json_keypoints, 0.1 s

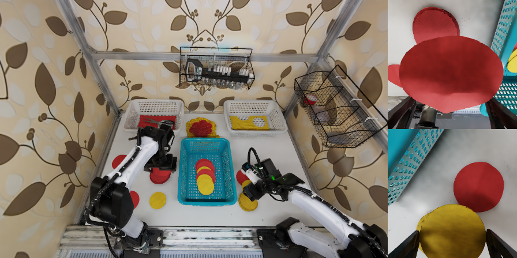R 197 -198 77, 29 21 -93, 57 -82 -1, 81. L 249 211 156, -8 0 -100, -2 -100 0, 88. Camera -99 76 900, 62 -1 -79, -1 -100 0
{"right": {"points": [162.6, -223.7, 188.7, 168.4, -157.2, 77.0, 226.1, -239.7, 76.3]}, "left": {"points": [257.7, 210.9, 275.7, 247.7, 156.9, 156.0, 249.5, 265.0, 156.0]}}

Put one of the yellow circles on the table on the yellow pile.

{"right": {"points": [132.2, -221.0, 191.1, 148.3, -156.2, 80.3, 196.1, -240.2, 80.3]}, "left": {"points": [276.8, 236.3, 234.8, 259.0, 184.6, 115.8, 266.3, 289.6, 115.6]}}
